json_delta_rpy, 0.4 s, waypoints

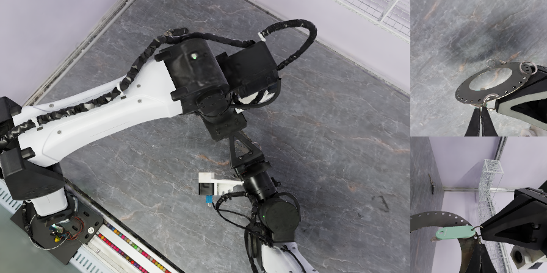R 345 61 164, 47 87 17, -14 -12 98, 2. L 354 93 185, 18 -10 -98, -49 -87 0, 2. Camera 169 7 769, 22 16 -96, 58 -81 0

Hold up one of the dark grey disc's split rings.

{"right": {"grip": 0.00}, "left": {"position": {"x": -2.0, "y": -5.1, "z": 0.0}, "rotation": {"roll": 0.3, "pitch": -0.1, "yaw": -0.2}, "grip": 0.00}}
